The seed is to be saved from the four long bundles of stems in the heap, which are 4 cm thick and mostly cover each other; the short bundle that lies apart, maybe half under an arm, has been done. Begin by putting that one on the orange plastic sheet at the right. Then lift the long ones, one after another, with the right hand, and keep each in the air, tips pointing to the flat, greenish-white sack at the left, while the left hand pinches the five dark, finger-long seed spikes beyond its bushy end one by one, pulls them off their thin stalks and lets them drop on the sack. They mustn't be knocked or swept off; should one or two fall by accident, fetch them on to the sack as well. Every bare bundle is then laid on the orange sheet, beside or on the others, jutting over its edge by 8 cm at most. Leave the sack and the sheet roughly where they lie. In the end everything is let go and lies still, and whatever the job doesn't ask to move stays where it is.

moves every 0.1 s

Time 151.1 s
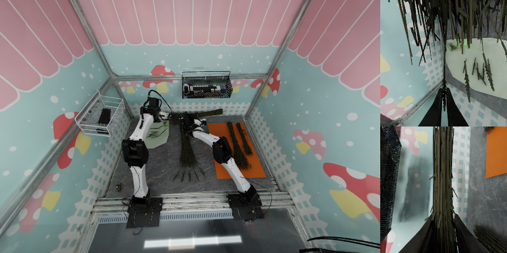C551 R520677427549517585509597476037 L442672416488576564497564423006

L501506503500497499495
L501506503500498499495
L500506503500498499495
L487503500
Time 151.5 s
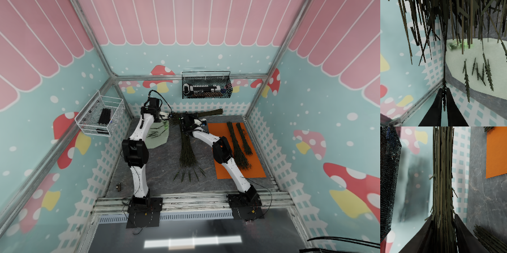C551 R520677427549517585509597476037 L442672416488576564498564423006

L474501497
L465499494
L456495491
L457489491
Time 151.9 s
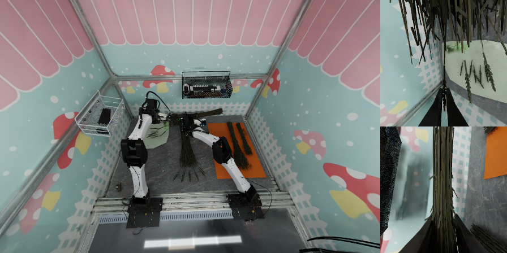C551 R519678426549517586513596473037 L441675415495578562499562422006

R500499502502501503490 L456490489500495499495
R504499503502501503490 L456495487498493496495
R504499503501501503490 L459501484495492492495
R500498501 L478505482493495489495
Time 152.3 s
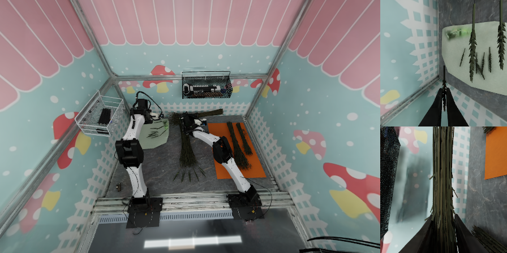C551 R521678427550518585510596474037 L426675414491579561510561422006

R496498499 L498508482492499487495
R496498499 L507506485493502490495
R496498499 L506506486493502490495
R497498499 L503506487493501491495
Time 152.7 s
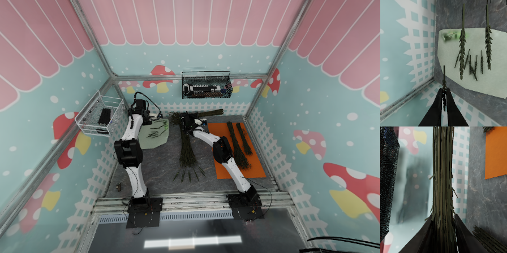C551 R521678427550518585509596474037 L427677412497582557516557419006

R497499499 L500508487493501490495
R497500499 L499511487492500490495
R498501499 L499514486491501490495
L500513488492501491495
